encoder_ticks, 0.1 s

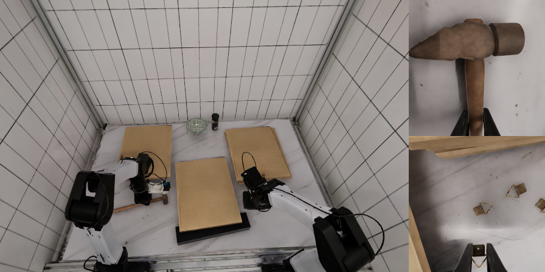R joints 28 84 46 -39 6 27, 254 -194 53, 25 1 -97, 1 -100 0, 19. L joints -6 105 61 -54 3 67, 269 262 16, -14 -5 -99, -95 -28 15, 15. Camera -113 1 919, 65 1 -76, 2 -100 0
2366,3008,2571,1604,2114,2350,19,1974,3247,2739,1439,2084,2807,15

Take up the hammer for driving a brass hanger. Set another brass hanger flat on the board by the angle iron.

2433,2987,2629,1516,2140,2462,13,1974,3245,2737,1440,2084,2804,0
